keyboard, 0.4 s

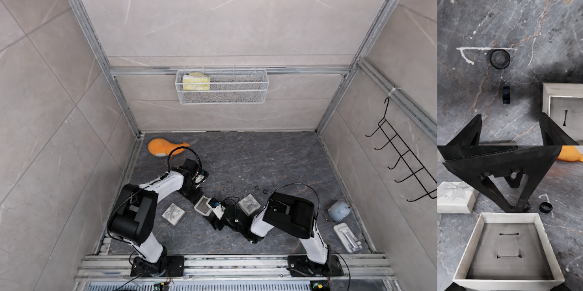R -42 885 344, -74 44 51, 56 0 83, 69. L -124 858 406, 11 99 12, 80 -2 -60, 63. Camera 901, 0 76 64, 100 0 0

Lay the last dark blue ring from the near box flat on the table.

R> f1 w1 x3 L> d4 f11 w2 x11
